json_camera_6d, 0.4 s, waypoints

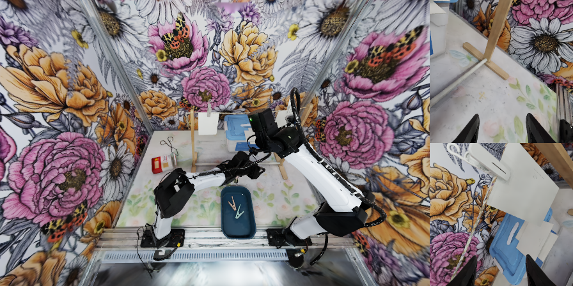R 236 -90 587, 39 -45 80, 45 86 26, 54. L 241 136 717, 87 4 49, 45 32 -83, 53. Camera 795, 0 -65 -76
{"right": {"position": [0.236, -0.090, 0.587], "rotation": [0.801, -0.261, -0.539, 0.451, 0.855, 0.256], "gripper": 0.054}, "left": {"position": [0.241, 0.136, 0.717], "rotation": [0.186, -0.947, -0.263, 0.451, 0.320, -0.833], "gripper": 0.053}}

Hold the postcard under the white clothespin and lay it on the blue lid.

{"right": {"position": [0.265, -0.102, 0.560], "rotation": [0.474, -0.497, -0.727, 0.645, 0.758, -0.097], "gripper": 0.054}, "left": {"position": [0.282, 0.047, 0.704], "rotation": [-0.089, -0.857, -0.507, 0.257, 0.472, -0.843], "gripper": 0.054}}
